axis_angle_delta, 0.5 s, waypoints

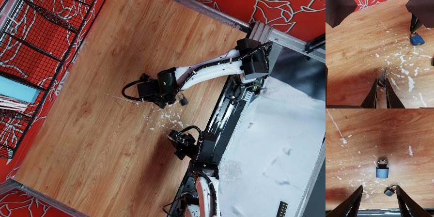R 295 -74 71, 3 3 -100, -16 -99 -3, 69. L 187 80 63, 76 -7 -65, -22 -96 -16, 18. Camera 251 39 872, 3 -7 -100, -90 -43 0

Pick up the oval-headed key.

right position: -0.3 -0.1 0.5; rotation: 0.16 0.98 0.11 14.5; gripper: 7.0
left position: 4.2 -5.1 3.9; rotation: -0.09 -0.66 -0.74 14.6; gripper: 0.0
